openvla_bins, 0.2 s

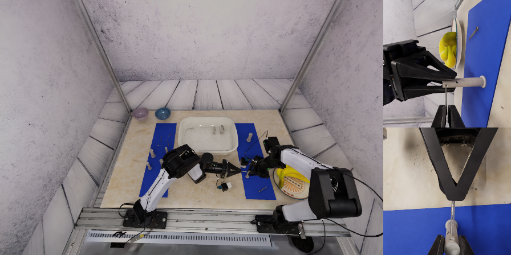R 308 236 844, -41 55 73, 11 -76 64, 13. L 247 229 850, 99 9 -9, 1 66 75, 2. Camera 862, -4 -65 -76

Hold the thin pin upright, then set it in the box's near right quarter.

126 128 128 127 136 122 0 128 128 128 128 128 128 0
